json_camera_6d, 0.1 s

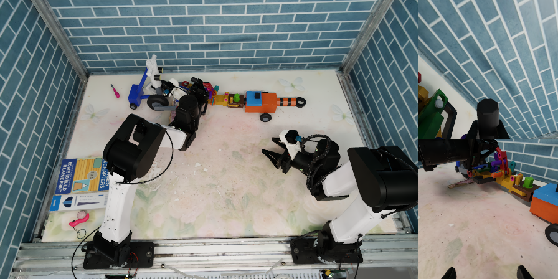R 204 22 861, -75 -41 51, 63 -67 39, 55. L -40 -203 931, 12 -85 52, 45 -42 -79, 16. Camera 833, -1 -51 -86
{"right": {"position": [0.204, 0.022, 0.861], "rotation": [-0.183, -0.616, -0.766, 0.633, -0.670, 0.388], "gripper": 0.055}, "left": {"position": [-0.040, -0.203, 0.931], "rotation": [-0.882, -0.332, -0.334, 0.455, -0.415, -0.788], "gripper": 0.016}}

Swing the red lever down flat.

{"right": {"position": [0.204, 0.022, 0.861], "rotation": [-0.183, -0.615, -0.767, 0.633, -0.671, 0.387], "gripper": 0.055}, "left": {"position": [-0.051, -0.203, 0.932], "rotation": [-0.860, -0.337, -0.382, 0.499, -0.404, -0.766], "gripper": 0.000}}
